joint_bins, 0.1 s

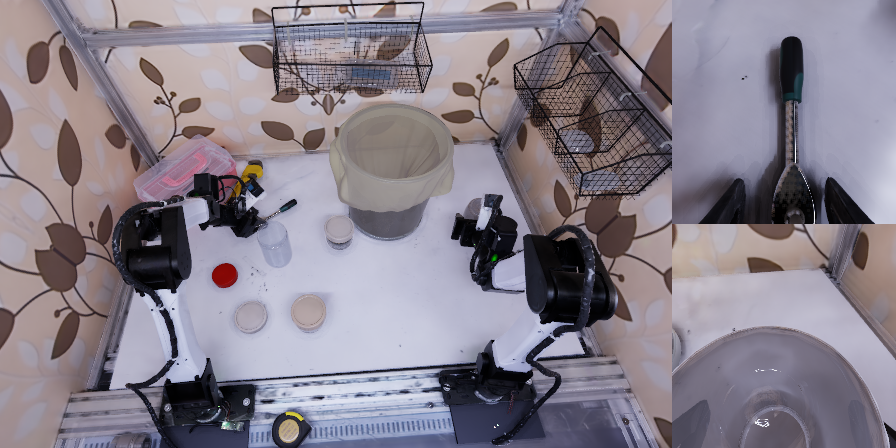R joints -10 98 24 51 1 0, 400 -376 70, 91 -17 -39, -18 -98 0, 92. L joints 2 125 80 -20 37 50, 481 222 17, 36 -59 -72, -84 -54 2, 51. Camera -129 20 871, 56 -2 -83, -6 -100 -2

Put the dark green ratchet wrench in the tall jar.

128 112 121 116 128 128 254 128 128 128 128 128 128 101
